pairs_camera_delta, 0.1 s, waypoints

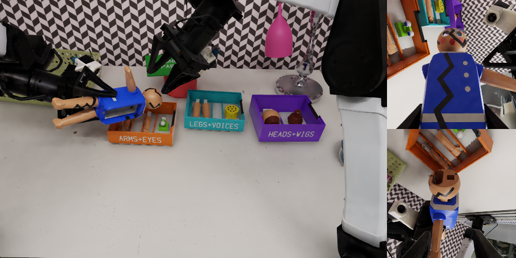R -68 -103 555, -65 63 42, 55 77 -31, 51. L -176 -51 568, 94 26 23, 35 -61 -71, 60. Camera 480, 3 -76 -65

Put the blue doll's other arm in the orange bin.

R: position x=+5 y=-10 z=-19 rotation rx=+1.0 ry=-1.3 rz=+2.1 grip=+1 | L: position x=+26 y=+0 z=+13 rotation rx=+7.2 ry=-0.2 rz=+1.6 grip=-41
